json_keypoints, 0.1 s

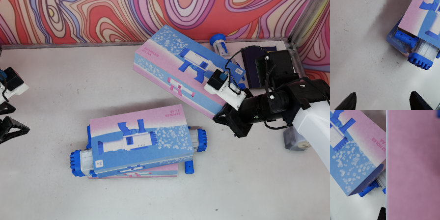R 327 -167 199, 24 55 -80, 81 -56 -14, 2. L 305 301 252, 32 -40 -86, -77 -64 1, 65. Camera 20 -17 795, 49 -3 -87, -3 -100 2
{"right": {"points": [298.0, -233.4, 295.1, 318.2, -160.8, 201.0, 335.8, -173.0, 197.9]}, "left": {"points": [266.7, 349.2, 355.3, 271.9, 273.8, 252.8, 337.5, 328.0, 251.6]}}

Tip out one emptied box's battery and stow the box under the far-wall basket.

{"right": {"points": [315.1, -264.9, 285.3, 337.1, -187.7, 195.6, 353.5, -198.7, 192.4]}, "left": {"points": [266.6, 349.1, 355.3, 271.8, 273.7, 252.8, 337.5, 328.0, 251.6]}}
